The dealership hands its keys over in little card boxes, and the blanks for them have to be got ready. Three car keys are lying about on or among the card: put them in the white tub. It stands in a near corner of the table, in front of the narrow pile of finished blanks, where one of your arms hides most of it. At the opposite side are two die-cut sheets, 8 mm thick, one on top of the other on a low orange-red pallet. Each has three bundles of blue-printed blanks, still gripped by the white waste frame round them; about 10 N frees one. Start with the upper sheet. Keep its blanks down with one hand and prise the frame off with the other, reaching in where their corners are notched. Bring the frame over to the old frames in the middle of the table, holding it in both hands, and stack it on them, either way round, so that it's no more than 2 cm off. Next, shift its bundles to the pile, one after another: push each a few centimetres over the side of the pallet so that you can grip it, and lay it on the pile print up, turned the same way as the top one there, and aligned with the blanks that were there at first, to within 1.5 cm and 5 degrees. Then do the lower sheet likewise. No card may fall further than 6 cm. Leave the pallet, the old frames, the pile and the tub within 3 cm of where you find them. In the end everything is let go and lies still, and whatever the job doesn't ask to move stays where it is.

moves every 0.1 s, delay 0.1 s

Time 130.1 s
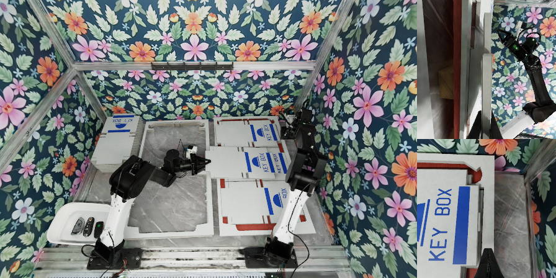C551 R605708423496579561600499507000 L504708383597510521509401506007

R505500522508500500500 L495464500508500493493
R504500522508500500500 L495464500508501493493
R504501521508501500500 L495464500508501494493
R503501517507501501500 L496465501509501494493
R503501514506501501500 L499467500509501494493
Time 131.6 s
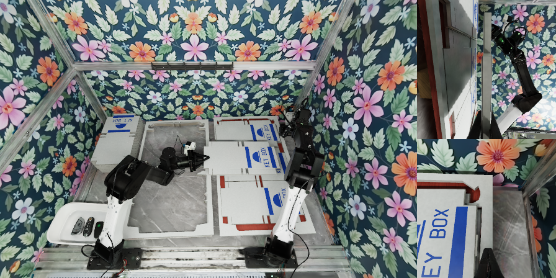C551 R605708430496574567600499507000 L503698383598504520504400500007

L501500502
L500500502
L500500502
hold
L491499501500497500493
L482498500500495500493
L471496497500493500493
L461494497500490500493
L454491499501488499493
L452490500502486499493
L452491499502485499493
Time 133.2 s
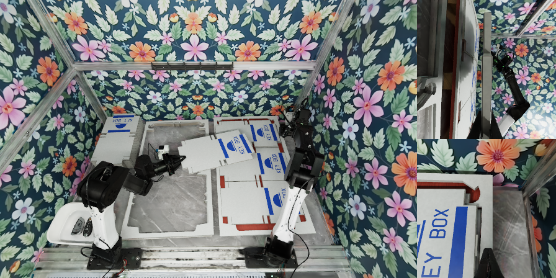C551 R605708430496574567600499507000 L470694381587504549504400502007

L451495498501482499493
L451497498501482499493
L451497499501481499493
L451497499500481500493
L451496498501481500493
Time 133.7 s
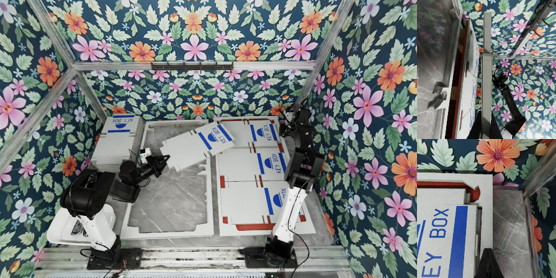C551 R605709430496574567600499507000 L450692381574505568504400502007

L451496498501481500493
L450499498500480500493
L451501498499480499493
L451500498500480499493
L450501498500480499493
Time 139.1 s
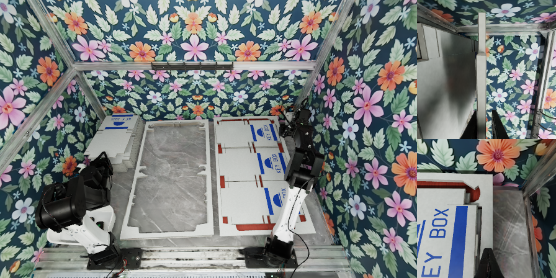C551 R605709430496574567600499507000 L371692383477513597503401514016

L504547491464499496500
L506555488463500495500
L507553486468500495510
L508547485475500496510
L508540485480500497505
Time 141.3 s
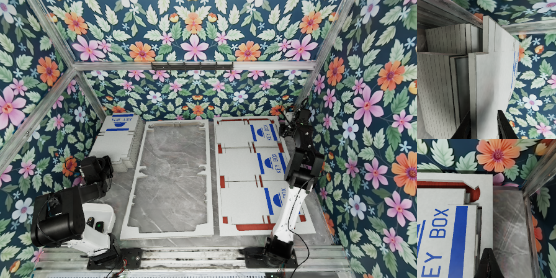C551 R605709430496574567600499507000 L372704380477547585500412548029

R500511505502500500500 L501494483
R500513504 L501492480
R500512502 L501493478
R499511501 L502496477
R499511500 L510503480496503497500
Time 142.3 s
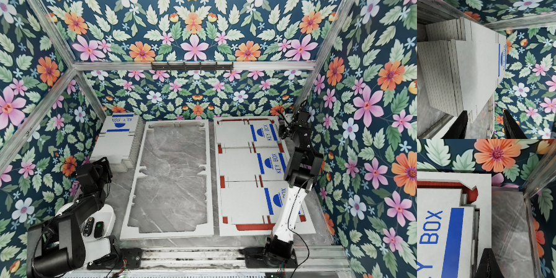C551 R606712432496572569600498507000 L380694372483540590506409541043

R498514498 L544507515497516496500
R499513498 L543505518498516496500
R499512499 L542505521498516497500
R499512499 L542504522500516497500
R498511499 L542504522501516497500
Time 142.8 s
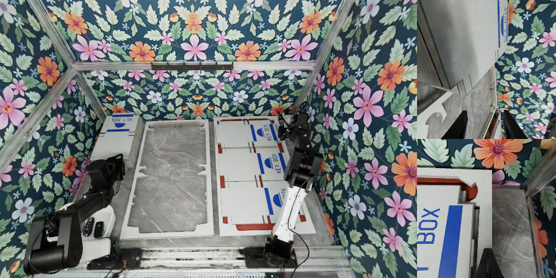C551 R606714432496572569600498507000 L397695379502541591512409540043

R498510498 L542504522502516497500
R498509498 L543504523502516497500
R498508498 L543503524502516497500
R498508498 L544502524503516497500
R498508498 L543503523503516498500
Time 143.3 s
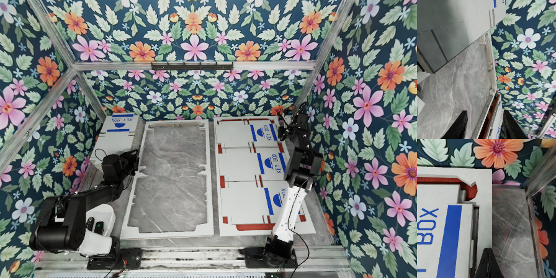C551 R606715432496572569600498507000 L412697387518539590517408536043

R492506498 L544504522502517498500
R487503499 L544505522502517498500
R479500500 L544505522502517498500
R471500498 L545507520502517498500
R463500496 L545508520502518498500
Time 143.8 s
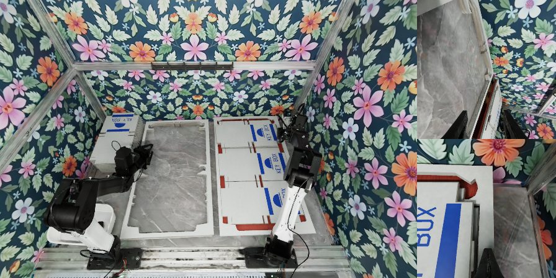C551 R605717432499571570600497505000 L431697397537534586522406528043

R457500495497498502500 L545509519501518498500
R458500493496498503500 L545509519501518498500
R458500493496497504500 L545510518501518498500
R466501493496497504500 L545511517501518498500
R474500492496497504500 L545513517500518498500
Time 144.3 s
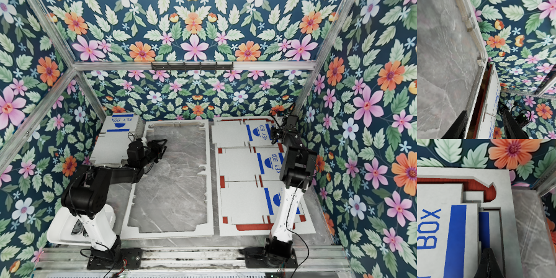C551 R596717433501570571600495503000 L448698406554530579525405519043

R480501492496497504500 L545514516500518499500
R482501491496497503500 L545516516500518499500
R481501491496497503500 L544521514499518499500
R482500492496497503500 L544525513498518499500
R483500493496497503500 L543529512498518500500
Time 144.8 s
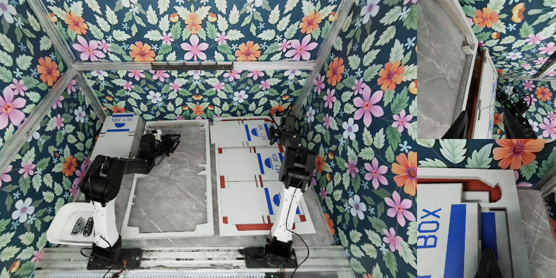C551 R594717432501571571600496503000 L465699414568524569526404508043

R487500494496497503500 L543531512497518500500
R492500496498498502500 L542533511497518500500
R496500497 L539534509496516500500
L528532504495513501500
L524531502494510501500
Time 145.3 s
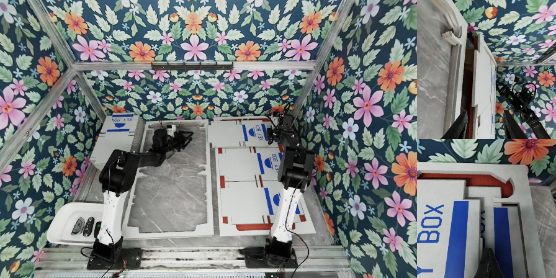C551 R591717431498573569600498505000 L480703422579521557525403500043

L521529502494509501500
L521529504495508501500
L519531502494507501500
L513530499493506502500
L511529498493505502500
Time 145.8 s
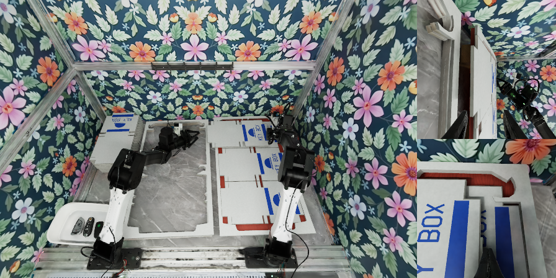C551 R591717431497573569600498506000 L487705424583520553525403497043

L509527499494504502500
L510527501494504501500
L511529500494504501500
L511530500493503501500
L511530499493503502500
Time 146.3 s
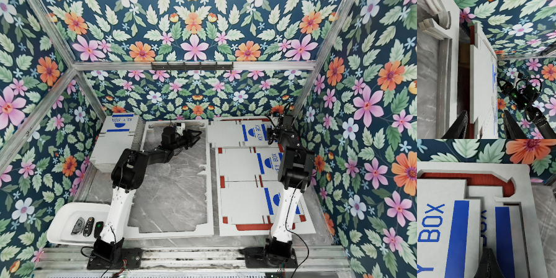C551 R591717431497573569600498506000 L490706426583519552525403496043

L508527499493503502500
L505525499493502501500
L502525499494502501500
L501526498493502501500
L501526499493502501500
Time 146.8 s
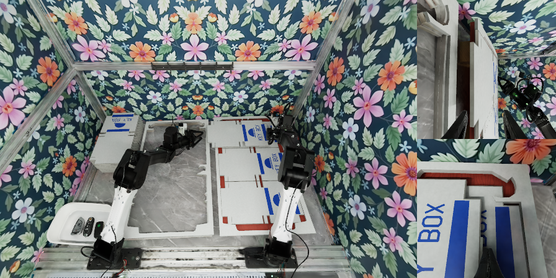C551 R591717431497573569600498506000 L492707426584520551525403496043

L502525498494502501500
L502522497494502501500
L501515496495502501500
L501505498
L501497500
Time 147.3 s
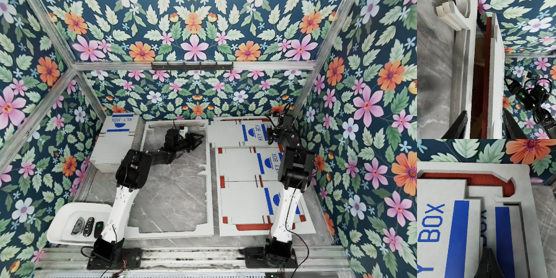C551 R591717431497573569600498506000 L492714425584524548527404502043

L501496501
L500497500
hold
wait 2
R508495501 L502502502
R515489501 L504504504
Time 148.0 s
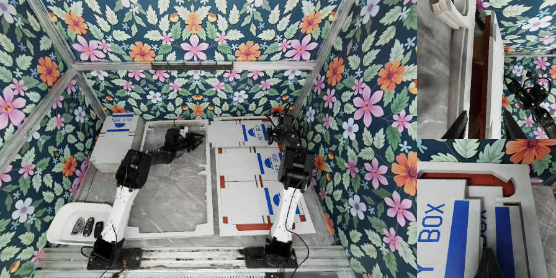C551 R590717431497573569600499506000 L492714425585524547526404501043

R525483501 L507505507
R534477503 L510508509
R544473506502501498540 L515510509
R551476506502502497540 L518510510
R548486503500502497540 L520508511
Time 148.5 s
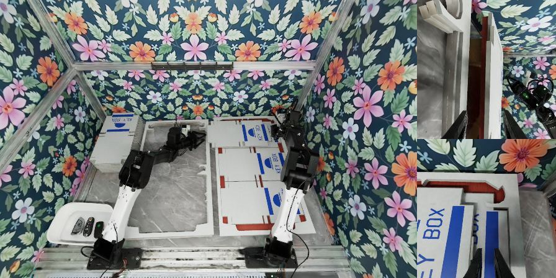C551 R596709431493572569600502509027 L496714428586522547525403500043

R542496500498502497521 L520507513
R528502500498502497513 L517507513
R518503501498502497500 L514508512498498502500
R514502502499502496500 L507510508497497502500
R514500504501502496500 L501510505497497502500
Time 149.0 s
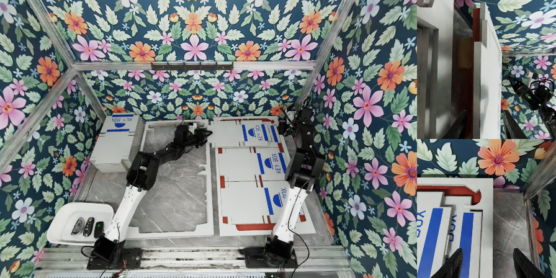C551 R605707430492574567600503508059 L505713432587521545525403498043

R515499505502502495500 L498510503498497502500
R515499505502502496500 L498508503499497501500
R513498505502502496500 L498507503499498501460
R513498504502503496500 L498507503499498501460
R511498502501503497500 L498506503499498501478
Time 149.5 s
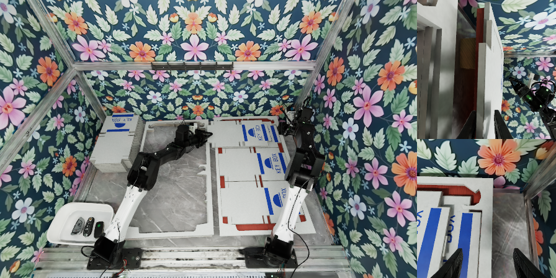C551 R606707431493573568600502509059 L505714432586522546525403500012

R508497502501502498500 L498507502499498502489
R504498502 L498508502499498502489
L498508502499498502489
L496497500499498498490
L493487499499498494490
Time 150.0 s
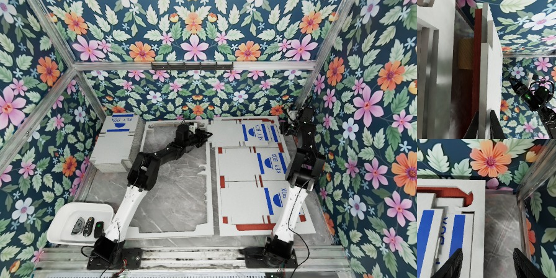C551 R609707432496573568600499507059 L505714432586522546524403500012

L491478497499498491490
L492470496500499489490
L491462497500500489490
L490457498500500489490
L490454498501500490490
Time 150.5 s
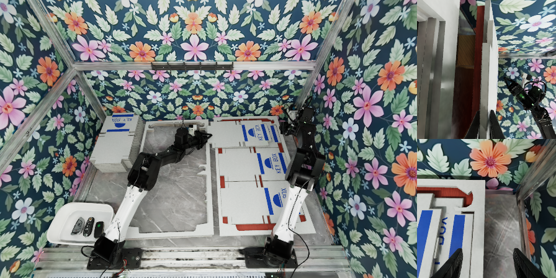C551 R609707432496573568600499507059 L505714431587516547517401502010

L490454499502501491491
L490455499502501492491
L489458500503501493492
L489458499503501493493
L489455500504501493493
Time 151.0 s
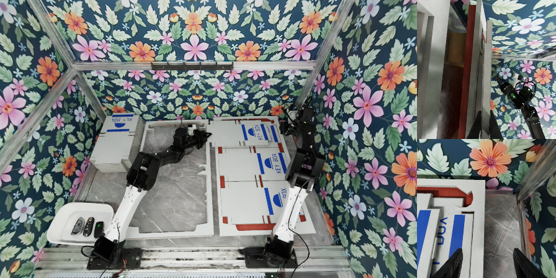C551 R609707432496573568600499507059 L504711430587511547511401504008

L489453500504501493493
L490453500505501493493
L491453500505502494493
L491453501506502494493
L492453501506502494493
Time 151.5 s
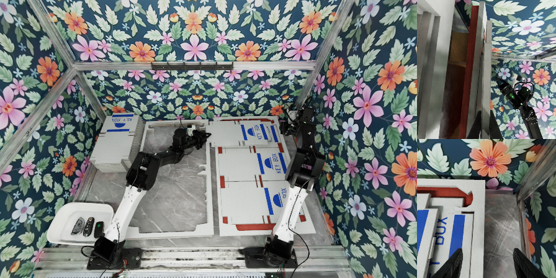C551 R609707432496573568600499507059 L504711430587511548509401506008

L492453501506502494493
L493453500506502494493
L493454500506501495493
L496459500507501495493
L501466499507501496493
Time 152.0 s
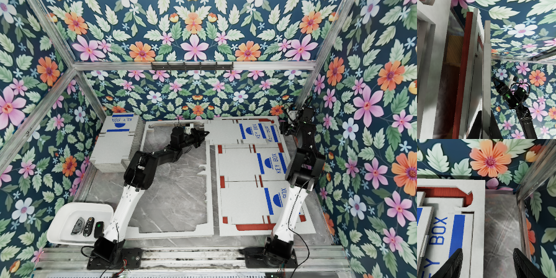C551 R609707432496573568600499507059 L500708431587510548508401507007

L506468497508502496493
L509470496508503496493
L508474496508503497493
L506481497507502497493
L505488498505501498493
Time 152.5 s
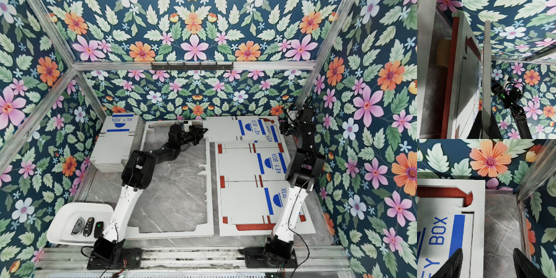C551 R609707432496573568600499507059 L500701431587506548505400503007

L504494499
L502498501
L500500502
L498500503
L498500503
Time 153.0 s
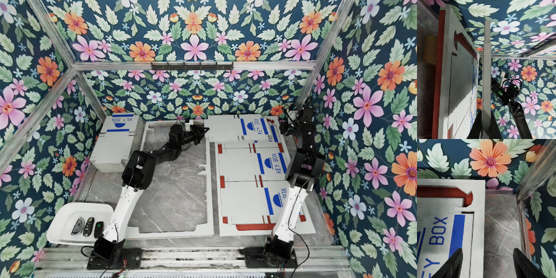C551 R609707432496573568600499507059 L501700430588504547504400501007

L499500503
L499501502
L499503502
L499504501
L499505501
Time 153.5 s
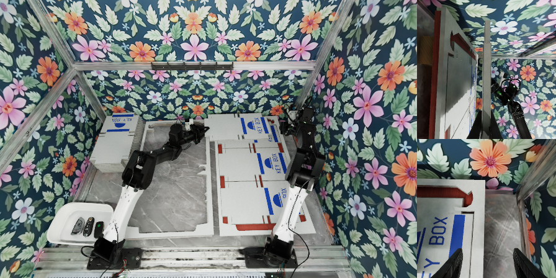C551 R609707432496573568600500507059 L501698431588503547504400500007

L500505500
L492503495
L485502490499499501493
L476501484499497501493
L468496482500496500493
L460488482502494499493
L457484482504493499493
L456483481504492499493
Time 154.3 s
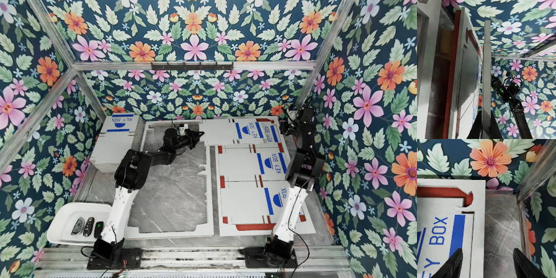C551 R609707432496573568600500507059 L493701423586507550505400505007

L457485480504492499493
L458489479504491499493
L458493479503490499493
L457495480502489500493
L456496481502488500493
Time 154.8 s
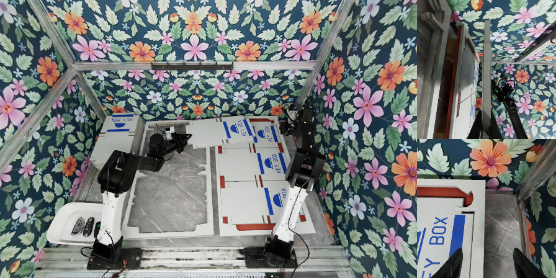C551 R609707432496573568600500507059 L475695414580506559505400503007

R495500492498504502500 L456495481502487500493
R490499484495508504500 L455494482503486500493
R485497474492513507500 L455495482502485500493
R481483468491517507500 L454496482502485500493
R478469466492520507500 L454497482502484500493
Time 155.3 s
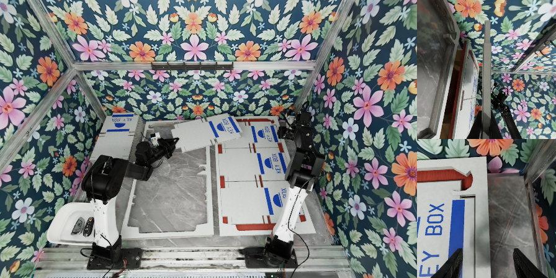C551 R605714426495579561600506500059 L460693407571505570504400503007

R478465465493521507500 L453498482502484500493
R479472462491523508500 L453499482502483500493
R481483458488524510500 L453499482501482500493
R481490456487524510500 L453499482501481500493
R479493454486524510500 L453499483501481500493
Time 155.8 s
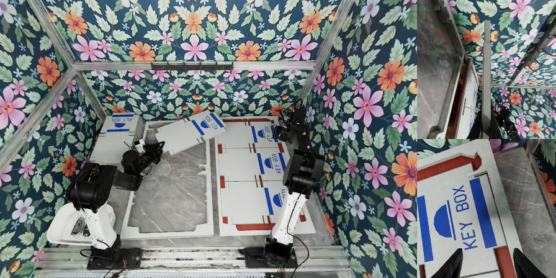C551 R594708413498586551595518475059 L441691399554505584504400504007

R478491453486524510500 L452499482502481500493
R478489454487524510500 L452500482501480500493
R478488454487524509500 L452501480501480500493
R479489453486524509500 L453500479501480500493
R478490452486524509500 L453500479501479500493
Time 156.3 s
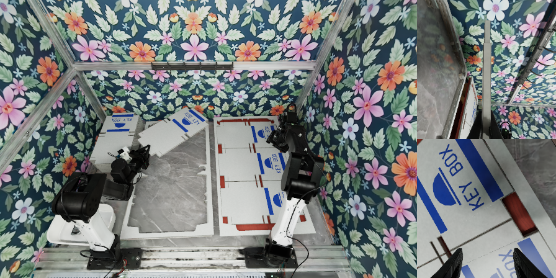C551 R584707399496592538584524451059 L425690392535505593504400504007

R478491451485524509500 L452501478501479500493
R478492450485524509500 L452501479501478500493
R478491451485523509500 L451502479501477500493
R477492450485523509500 L451502480501477500493
R476492450485523510500 L450502481501476500493
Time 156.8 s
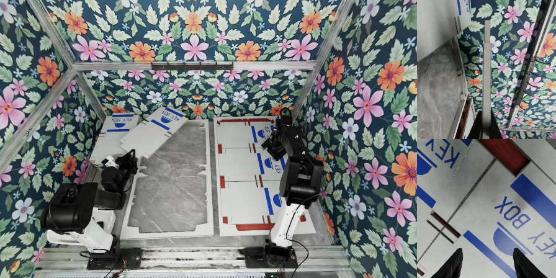C551 R574707385492597524565523427059 L408688384511505599503400505007

R474492449485523510500 L448502483501475500493
R473492450485522511500 L448502485500474500493
R473493450485522511500 L448503488500474500493
R473494450485522511500 L448505489500473500493
R481495461489517508500 L462508491499480500493
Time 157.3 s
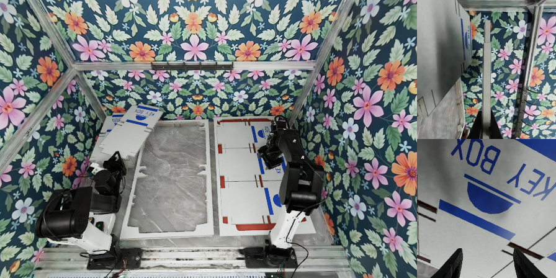C551 R563706370481598510538517409059 L388687379479503598502400504007

R482495464489515507500 L467510495498483500493
R484495467490514506500 L471511499498485500493
R483495466490513506500 L474512502498487500493
R484495467491512505500 L476516502497488500493
R487494471492510504500 L480518501497490500493
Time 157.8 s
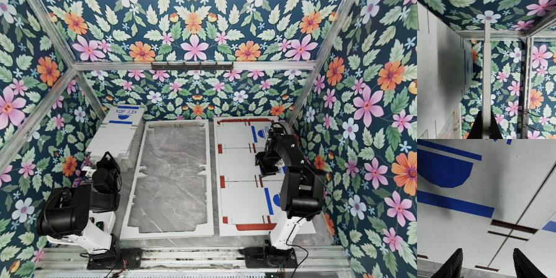C551 R556707362474596505522511403059 L378687378462503593502400505007

R489494474493509503500 L484517501497492500493
R491494476493507503500 L486514501498493500493
R493494478494505502500 L489510501499494501493
R496494481495503501500 L490510501499495501493
R498494483496502500500 L492513501499496501493
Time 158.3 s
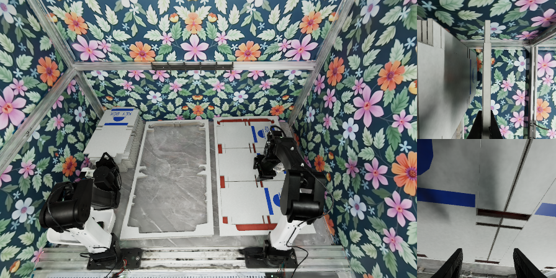C551 R554707359470595503514508401059 L375690379457506590501400507007

R498494484496501499500 L493515502498497500493
R499494484496501499500 L493515502498497500493
R499494484496501499500 L494512501
R499495486497500499500 L494510499
R500497490 L495510498
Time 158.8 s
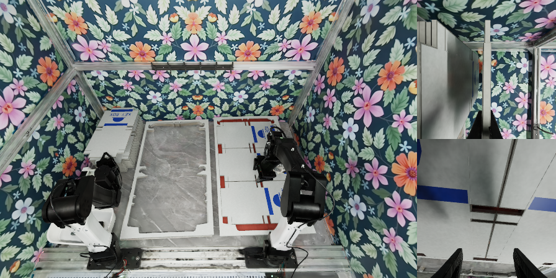C551 R553705356469595502513506401059 L374692380456507590501400508007

R501500494 L495509498
R501501498 L495509498
L495509498
L496508498
L497505498
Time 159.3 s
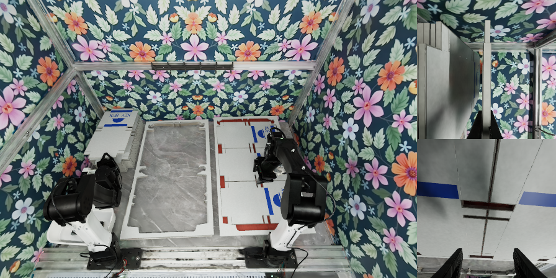C551 R552705354469595500513504401059 L374694380455508589501400509007

L498501498
hold
hold
L501502499
L501503499
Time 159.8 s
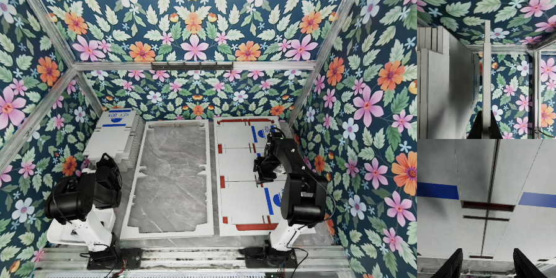C551 R553705354470595500513504401059 L373693380454506589501400507007

L501504499
L501504499
L501504499
L501504499
L501504499
L501508500497500500493
L501511500495500500493
L501514501492500500493
L501515501489500500493
L502513502489500500493
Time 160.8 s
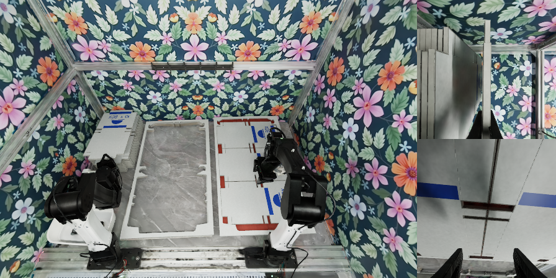C551 R553705354470595500513504401059 L373696380454509588501401511007

L502509502486500500514
L501510502481500500506
L501514501474500499511
L502524499468501499500
L503533496466501499500
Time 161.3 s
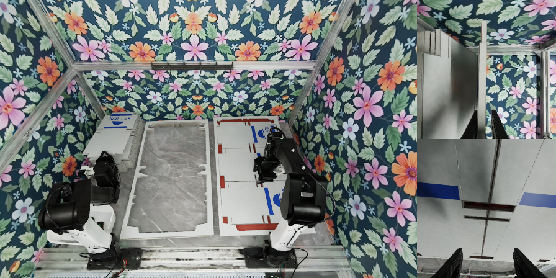C551 R553705355470595500513504401059 L372691382453517587501402520019

L503539492465501499500
L504540490470501499510
L504535489476501499510
L504528490482501500506
L504522491485501500500
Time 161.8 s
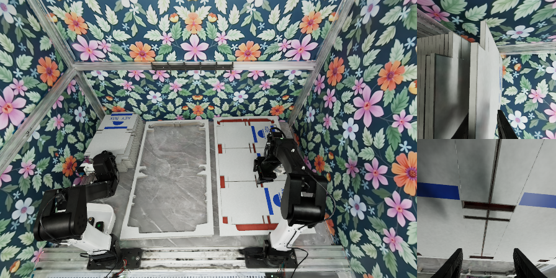C551 R553705355470595500513504401059 L372696381453534582499408538029

L503517492487501501500
L503516493488501501500
L502514493490501501500
L501514493491500500500
L501513494492500500500
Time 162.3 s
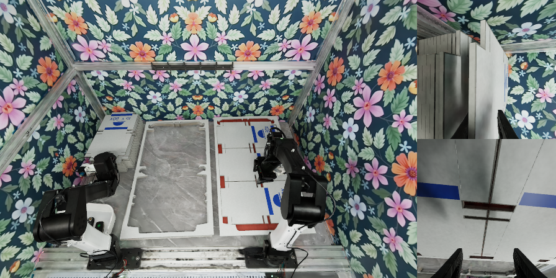C551 R553705355470595500513504401059 L373698381454538580501410543030

L501511495493500499500
L500508496496500499500
L500505497
L500503499
L500502499
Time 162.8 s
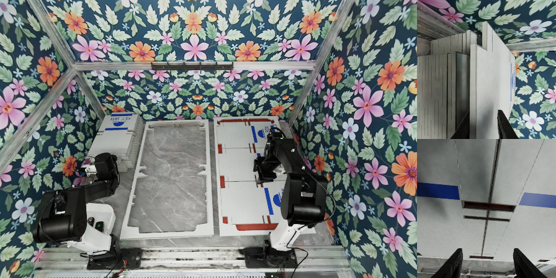C551 R553705355470595500513504401059 L373700380454543578500412548030

hold
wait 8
L501500494
L501498489
L501495482
L501492479
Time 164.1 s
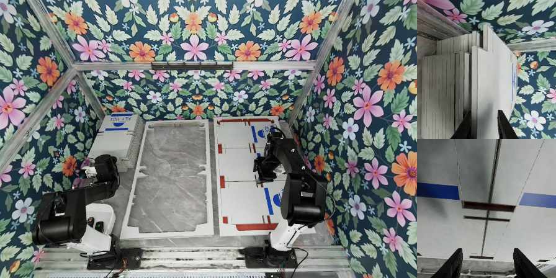C551 R553705355470595500513504401059 L374701377454543578500412548030

L502493477
L503496475498500500500
L510503476494502501500
L516511477490504502500
L526516481487507504506
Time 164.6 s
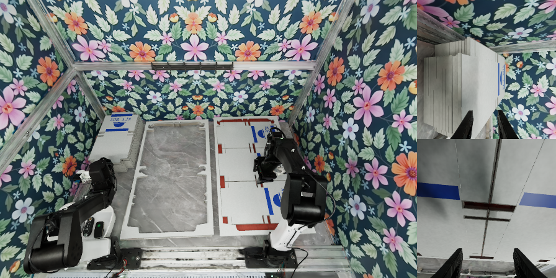C551 R553705355470595500513504401059 L376692369455536582502409542030

L534518484484510507506
L539519486483511509500
L539520486482511511500
L538521486481511512500
L537521486481510513500
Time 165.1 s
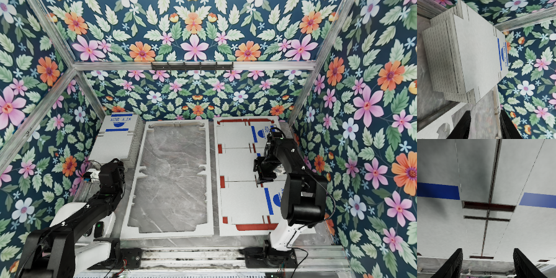C551 R553705355470595500513504401059 L394692368467541585518414548035

L536518487482510513500
L536513489483511513500
L535509491485510514500
L535509491485511514500
L535512491485511515500
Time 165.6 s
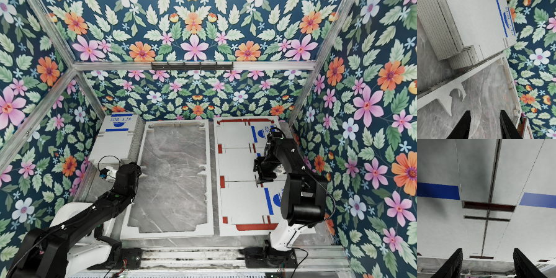C551 R553705355470595500513504401059 L411693366477548585535423553035

L534515491484510516500
L535517490483510516500
L535516490484511516500
L533515490485511517500
L533516490485511517500
